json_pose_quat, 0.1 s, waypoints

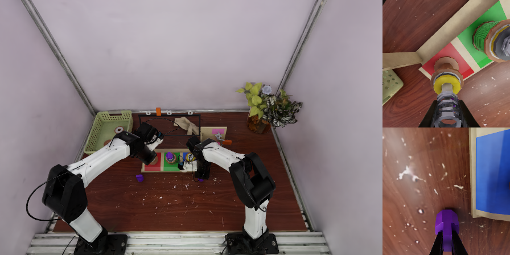R 283 -114 46, 0 1 -100, 99 -17 0, 8. L 344 143 131, 33 -1 -94, -61 -76 -21, 25. Camera -112 -68 900, 63 0 -77, -1 -100 -1
{"right": {"position": [0.283, -0.114, 0.046], "rotation": [0.002, -0.764, -0.645, -0.002], "gripper": 0.008}, "left": {"position": [0.344, 0.143, 0.131], "rotation": [0.053, -0.926, 0.339, -0.160], "gripper": 0.025}}

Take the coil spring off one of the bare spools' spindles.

{"right": {"rotation": [0.001, -0.763, -0.646, -0.002], "gripper": 0.000}, "left": {"position": [0.344, 0.140, 0.132], "rotation": [0.038, -0.935, 0.313, -0.162], "gripper": 0.000}}
